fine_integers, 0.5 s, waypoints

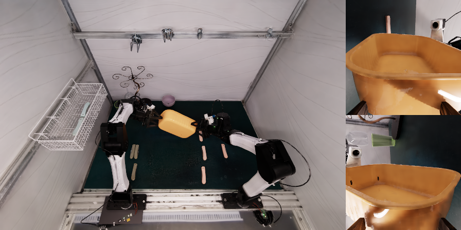R 373 -76 160, 38 85 -36, -6 -36 -93, 76. L 401 149 192, -4 -92 -38, -2 -38 93, 76. Camera -124 68 879, 64 -1 -77, -1 -100 0
37287,-7582,15960,-19269,3134,-3353,7615,40088,14927,19209,19595,-482,-216,7571

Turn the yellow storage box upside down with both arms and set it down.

37609,-6483,16718,-18960,6106,247,7562,40907,12776,18986,19924,3772,-3045,7598
